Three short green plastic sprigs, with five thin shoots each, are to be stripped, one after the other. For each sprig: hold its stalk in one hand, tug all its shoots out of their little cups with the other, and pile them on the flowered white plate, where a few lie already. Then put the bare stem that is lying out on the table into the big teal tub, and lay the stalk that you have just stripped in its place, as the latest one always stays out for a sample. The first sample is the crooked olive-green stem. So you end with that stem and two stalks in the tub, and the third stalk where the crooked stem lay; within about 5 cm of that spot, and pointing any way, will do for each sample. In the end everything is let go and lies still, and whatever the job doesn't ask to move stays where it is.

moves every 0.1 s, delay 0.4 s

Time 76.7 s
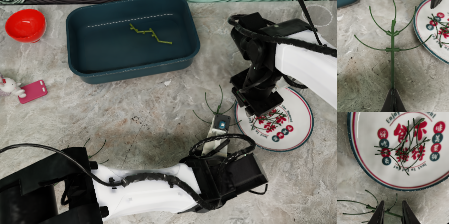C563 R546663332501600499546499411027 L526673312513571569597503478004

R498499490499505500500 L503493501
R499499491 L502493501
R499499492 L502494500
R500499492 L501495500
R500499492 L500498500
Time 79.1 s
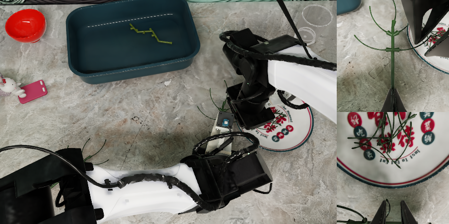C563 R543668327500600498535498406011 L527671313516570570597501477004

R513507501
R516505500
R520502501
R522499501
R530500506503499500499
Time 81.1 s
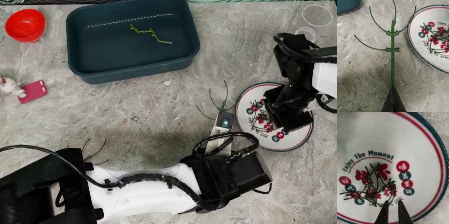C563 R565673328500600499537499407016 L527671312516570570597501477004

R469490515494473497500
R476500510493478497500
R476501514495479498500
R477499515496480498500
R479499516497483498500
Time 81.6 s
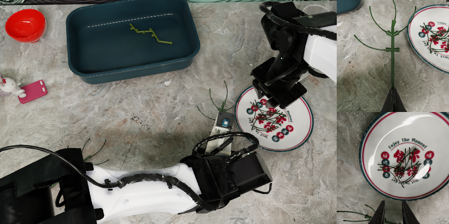C563 R554659338499600503561503421026 L527671312516570570597501477004

R488505507498488499500
R499511498497493498500
R503516494497496498500
R502518495498497499500
R499517499
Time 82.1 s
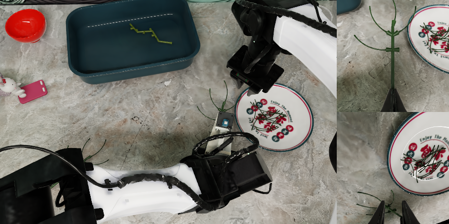C563 R544657343500600501577501437026 L527671312516570570597501477004

R496514502
R495511504503498501500
R496508504503499501500
R497506505
R497506504
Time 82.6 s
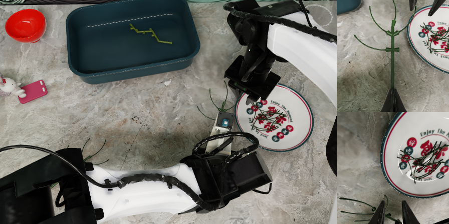C563 R545663339501600496579496438026 L527671312516570570597501477004

R496506504
R496506503
R496502504
R497500505
R498499505
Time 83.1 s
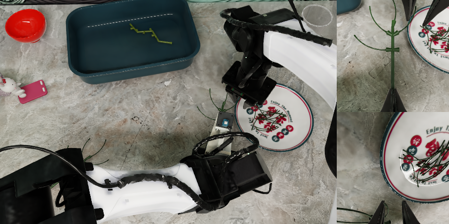C563 R544667338502600496579496439026 L527671312516570570597501477004

R499498505
R499498505
R499498504
R499498504
R499498503
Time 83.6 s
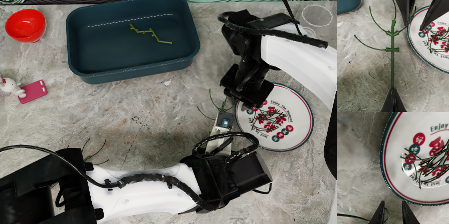C563 R544668338501600496579497439026 L527671312516570570597501477004

R500499502
hold
hold
hold
hold
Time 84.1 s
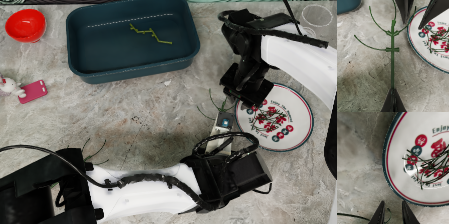C563 R543668339501600498579498439026 L527671312516570570597501477004

hold
R499500501500500499474
R497500501500500499474
R498500501500500499492
hold
R502500502
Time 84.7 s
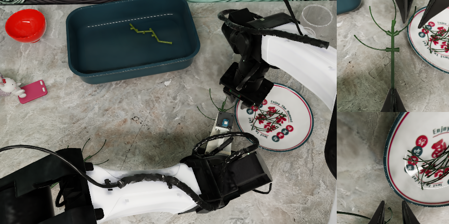C563 R543668339501600499579499439006 L527671312516570570597501477004

R505499503
R510499505
R514498505
R519497507
R524497508
R532504501
R535511492
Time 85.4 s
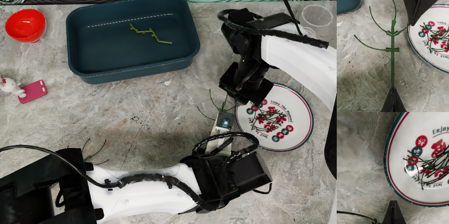C563 R543668339500600499579499439003 L527671312516570570597501477004

R526511489499497499498
R522513492500497500498
R521514496502496500498
R520514493502497500498
R518511495501497500498
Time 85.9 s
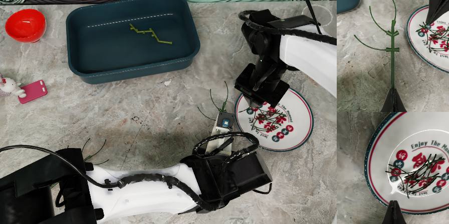C563 R555670337501600496578497437003 L527671312516570569597501476004

R510507502502497500498
R504506505502497500498
R502505503501498500514
R502505502501498500514
R496493504500491500511
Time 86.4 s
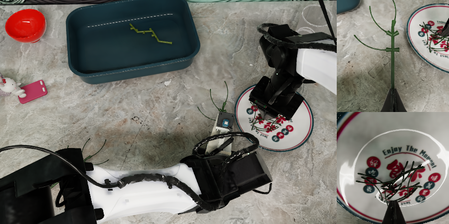C563 R561674334501600497579497438003 L527671312516570569597501476004

R490481508500483500500
R484470512500477500511
R481464515500474500511
R476470512497472499505
R475478508495472498500
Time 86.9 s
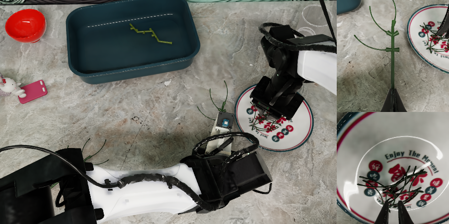C563 R561673335501600498581499442016 L527671312516570570597501477004

R472492508493471497500
R470502508492471496500
R469506511492472496500
R468505513493472497500
R469504514494473497500
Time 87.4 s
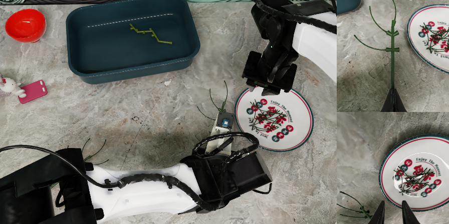C563 R551657344499600506595502470026 L527671312516570570597501477004

R472505512494474497500
R482508505494480497500
R495513497493487497500
R506517492493493497500
R506521493494496498500
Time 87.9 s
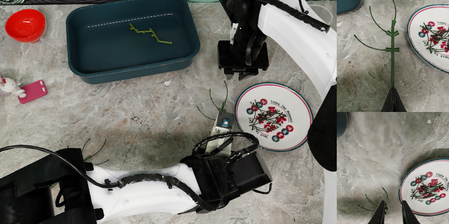C563 R537655353499600505600500502026 L527671312516570570597501477004

R505525492495497498500
R502524493497497499500
R501518496
R500510500
R499503503503498502500
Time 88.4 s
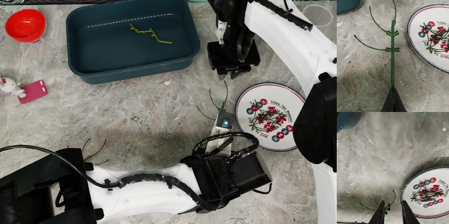C563 R536659351502600499599498512026 L527671312516570570597501477004

R498501503503499502500
R499503501503499501500
R499506499
R500506499
R500503501
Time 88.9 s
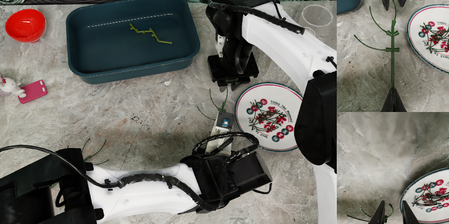C563 R536665349502600497599498512026 L527671312516570570597501477004

R499500502
R499498502
R499498501
R499498501
hold
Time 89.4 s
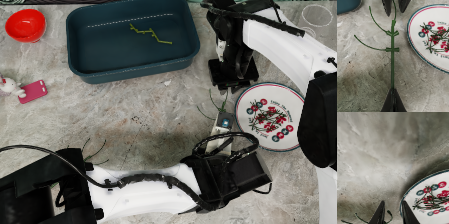C563 R537667348502600498599498512026 L527671312516570570597501477004

hold
hold
R498499499500499500474
R496499499500498501474
R496499499500498501491
R497500499
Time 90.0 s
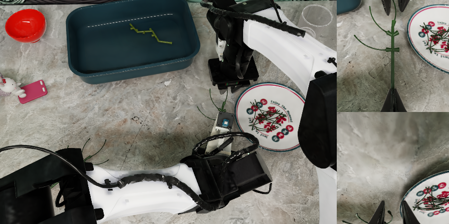C563 R537667348502600499599498512026 L527671312516570570597501477004

R499499502
R500498505
R503497510
R505496514
R507497517 L500502499
R511502518 L500505496496501501497
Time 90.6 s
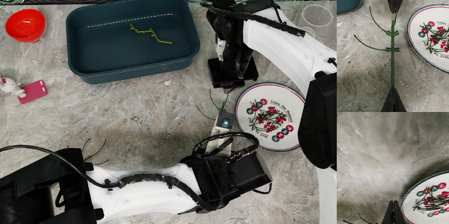C563 R536666349502600500599498513004 L527671313516570570597501477004

R522515504495500499498 L500503497497501501497
R531528489493500498498 L501501498
R530531483493500498498 L502499500
R530522484 L503498501
R529512492503499501498 L503498501
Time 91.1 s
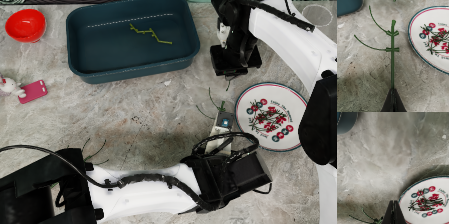C563 R538661355500600505599500514004 L527671312515570570597502477004

R525507494504498502498 L503498501
R526510495504498501498 L503498502
R525515495503498501498 L502498501
R521516494 L502499501
R517514497
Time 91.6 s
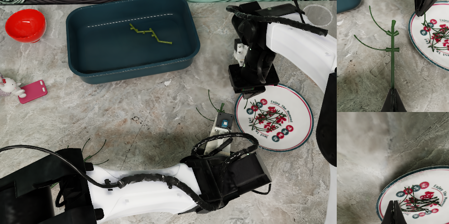C563 R551671345502600496599498513003 L526671312515571569597502477004

R509509502
R504507504
R502505504501499501514
R502505502500500501514
R490487502499499500510
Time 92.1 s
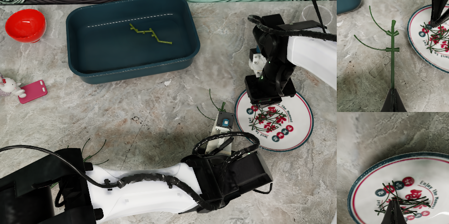C563 R559675342502600498599498514003 L527671312515570569597501477004

R477469502
R461458505499499500510
R448456505499498501510
R449474498496499500506
R456493494492501499500
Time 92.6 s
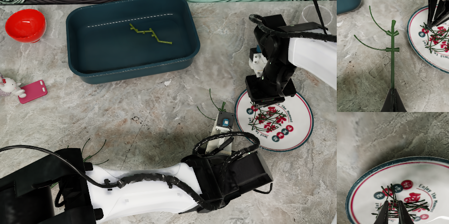C563 R556670345502600501599498515018 L527671312515570569597501477004

R461510493490503498500
R473517493489504497500
R471513495492503498500
R470508498493503498500
R471507500495502499500
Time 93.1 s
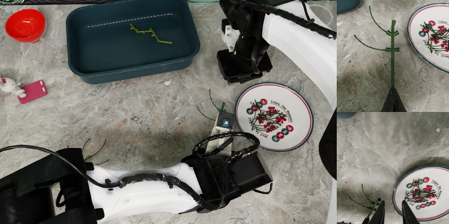C563 R537656348500600507598499521026 L527671312515571569597502477004

R484514497494502498500
R499520493493502498500
R506525492493503498500
R506530491494502498500
R504528493495502499500
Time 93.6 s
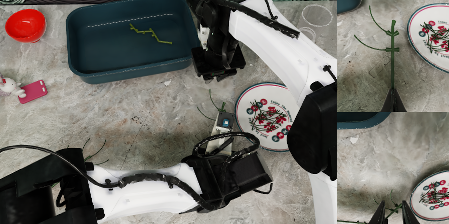C563 R524655349500600505598499521026 L527671312515570569597501477004

R501520497
R499513501
R499510501
R499508500
R499506499
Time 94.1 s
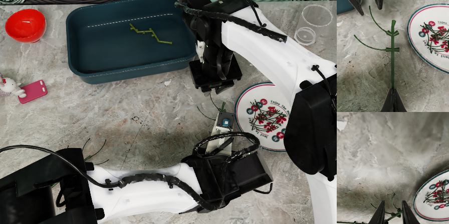C563 R526663344503600499598497521026 L527671312515570569597501477004

R499507498
R499507498
R499505499
R499503500
R499501501
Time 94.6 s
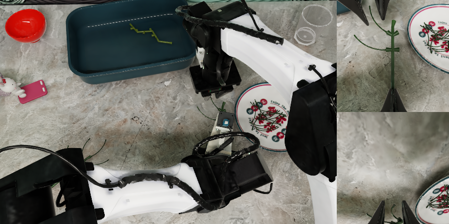C563 R527667344503600499598497521026 L527671312515570570597501477004

hold
hold
hold
hold
hold
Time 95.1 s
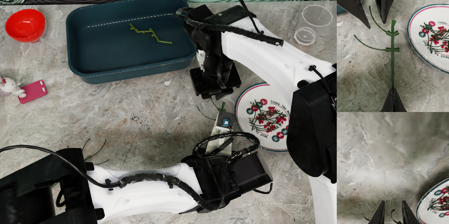C563 R527668344503600500598497521026 L527671312515570570597501477004

hold
hold
hold
R501501499500500500474
R502501499500500500474
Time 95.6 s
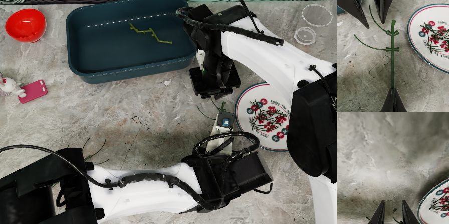C563 R526668344502600499598498520026 L527671312515570570597501477004

R501500500500500500491
hold
R498499503
R495499505
R491498509
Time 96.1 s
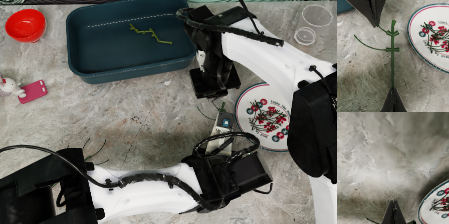C563 R526668343502600499598499520003 L527671312515570570597502477004

R488499511
R485503513 L500503497497502500497
R485508512498500498498 L500505496497502500497
R504505507496500497498 L499504497
R522500502495500497498 L497503498
R538501498495499497498 L497502499
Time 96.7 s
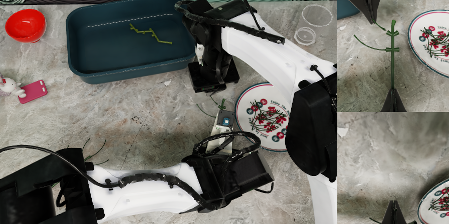C563 R524664348500600503598500519003 L528670313515569571598501478004

R547502499496499498498 L497502499
R541502497498498498498 L498500500
R535504498501497500498
R532510498502496500498
R533515497502495500498
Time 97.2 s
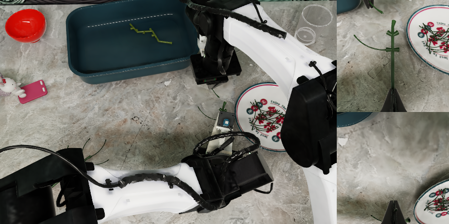C563 R531664349502600498599499517003 L528671312516570569597501477004

R536517500502496500498 L499498501
R539518502503496500498 L500498501
R532515504504496500498 L500498501
R528514503504496500498 L501497501
R526514504504495500498 L501497500
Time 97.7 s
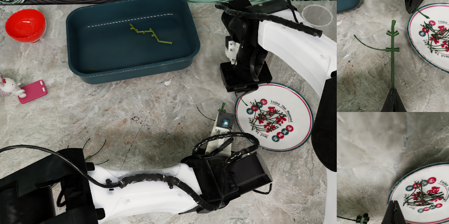C563 R547668345502600496599499516003 L527671312516570569597501477004

R522513503503496500498 L501497500
R519511504502496500498 L501497501
R511507505503496499498 L500497501
R504506504502496499498 L501497501
R501505503501497499514 L501497501
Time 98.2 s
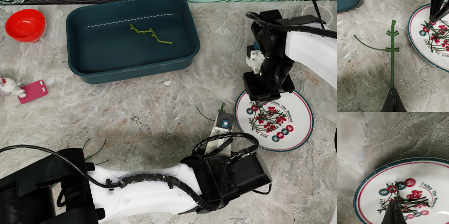C563 R560675343501600497599499516003 L527671312515570569597501477004

R501503503501497499514 L501497501
R489484503501491499511 L500497501
R476464503500485499500 L501498501
R460453505500480499510 L501498500
R446450507501476499510 L501498500
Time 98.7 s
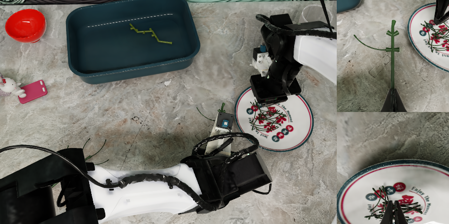C563 R562676344501600499598499517016 L527671312515570569597501477004

R447468499498478498506 L500498501
R454487493495481497500 L500498501
R461505492492484496500 L500498501
R472514493491488495500
R471516488493488496500
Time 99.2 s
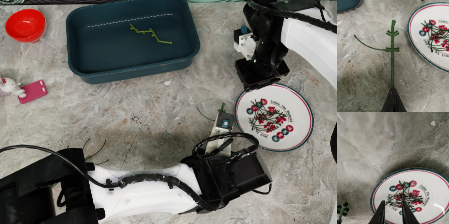C563 R546658349499600507593499538026 L527671312515570569597501477004

R469514481495487497500
R464513477496485497500
R473513481496488497500
R475515479496488497500
R478517478496488497500
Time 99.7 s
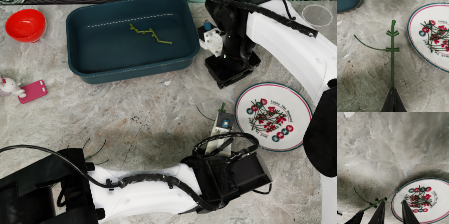C563 R531657346500600503585499552026 L527671312516570569597501477004

R478517477497489497500
R486515486498491498500
R495512496500494499500
R502512501501497500500
R505515501
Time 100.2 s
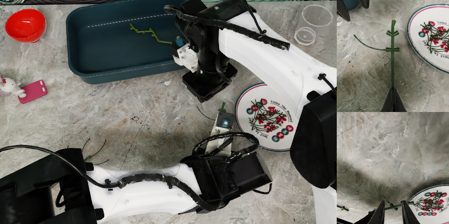C563 R520660337501600500577499564026 L527671312516570570597501477004

R505514499
R503511501
R502509502
R501506504
R502506503
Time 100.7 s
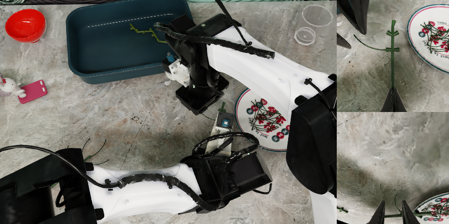C563 R519666334502600498574499567026 L527671312516570570597501477004

R502506502
R503508501
R503507501
R502505502
R501502503
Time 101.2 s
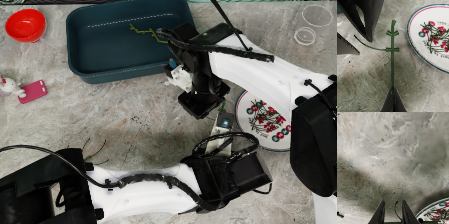C563 R520669333502600499574499567026 L527671312516570570597501477004

R500500503
R501500502
R501500502
R501500502
hold
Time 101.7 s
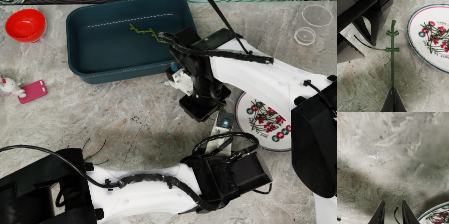C563 R520671333502600500574499567026 L527671312516570570597501477004

hold
hold
hold
hold
R502500501500500499474
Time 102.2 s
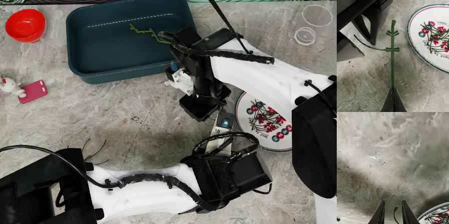C563 R520671333501600500573499568026 L527671312516570570597501477004

R503500502500500499474
R502500502500500500491
R501500502
R498500502
R494500503
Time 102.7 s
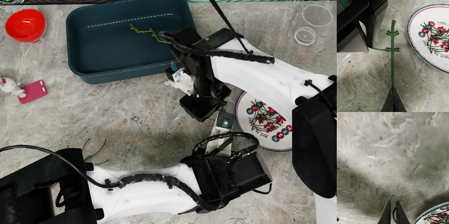C563 R521671333502600500573499569004 L527671312516570570597501477004

R489501504
R484501505
R480504505 L501502498
R477507504 L502505496497501500497
R486499512 L502505496497501500497
R501491518 L501504498
R513488520496501498497 L500503499
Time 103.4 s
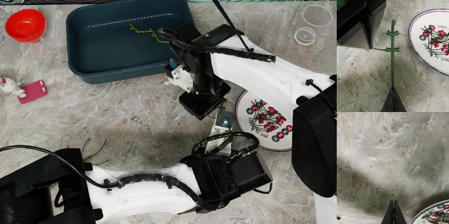C563 R519669335501600501573498569004 L527670313515568572598502478004

R527490519495501497498 L499503499
R534494515494500496498 L499502500
R533498508493499496498
R534503503493498496498
R535507500494497497498
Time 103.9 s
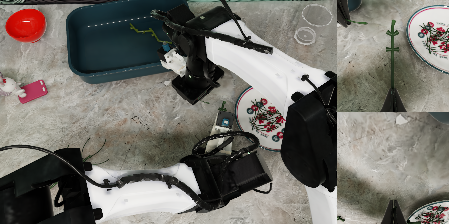C563 R518661344498600506574497568004 L527670312516570570597501477004

R539514496495497497498
R543517493496498498498
R540513495
R534513500502498501498
R531518503503497501498
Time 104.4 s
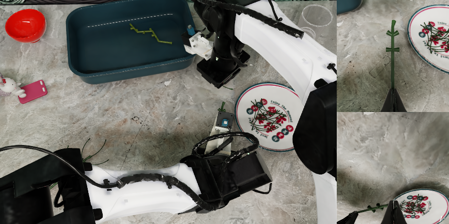C563 R535662346502600499574499567004 L527671312516570570597501477004

R525521502502497501498
R524523502502497500498 L486500498499502501497
R523522502503497501498 L471499495498504502497
R518517503503498501498 L467498493497505501497
R513511504503498501498 L466488494497506499497
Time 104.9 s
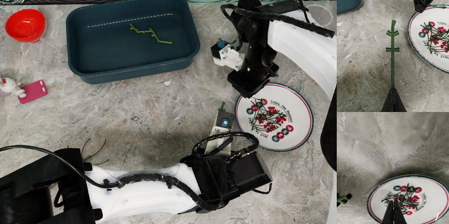C563 R551669344502600497574500567004 L527671312516570569597501477004

R508507505503498501498 L469482497498506495497
R507507502 L463484496498507496497
R505505499 L474488497498506497497
R503503499 L475490496498507497497
R500502499 L473492494497508497497
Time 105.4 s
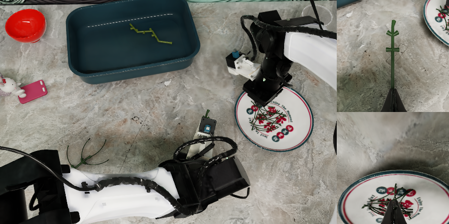C563 R557675344502600499574499568004 L514672309515574566596505473004

R499502499 L462493492496508499497
R499502498 L473491495498507498497
R499502498499500500514 L474491495498507498497
R500502498499500500514 L470495492497508499497
R500502497499500500511 L460496491496509499497
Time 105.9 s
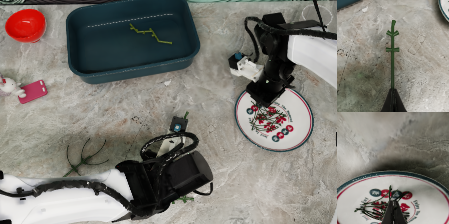C563 R559676345501600500573499568004 L498670307517577562595504468004

R500502497 L471495493497508499497
R495492500500497502514 L472497491497508500497
R490481503501494505514 L469500489496509501497
R486470507502491507508 L458502487495509502497
R485470508503492508500 L468500489496508501497
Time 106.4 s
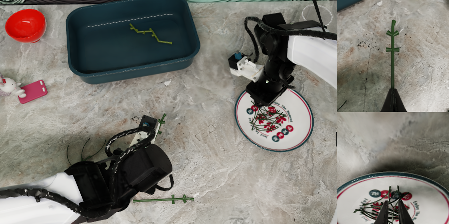C563 R559677345501600500573499569019 L484667305522578558593502463004

R482473501503492508500 L471501488496510501497
R479479490501492508500 L468503487495511502497
R476482485500492508500 L458504485494511503497
R471489475501489510500 L465503485495511502497
R466496465501487512500 L474505485495512502497
